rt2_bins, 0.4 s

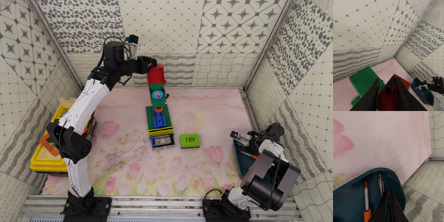R 303 -446 79, 58 5 -81, 76 -38 53, 6. L 512 32 408, 66 -70 -26, -59 -71 39, 35. Camera -120 -50 883, 60 2 -80, 2 -100 0

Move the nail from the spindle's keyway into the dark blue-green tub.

0 128 128 118 128 129 127 255 130 129 129 127 124 129 160
